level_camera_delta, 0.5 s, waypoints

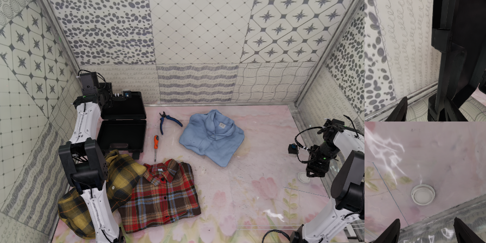R 526 811 417, 3 100 2, 49 -3 87, 73. L -335 649 714, 0 54 84, 1 84 -54, 49. Camera 893, -1 77 64, 100 1 0

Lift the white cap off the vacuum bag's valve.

R495502491496500503501 L500500500500500500499
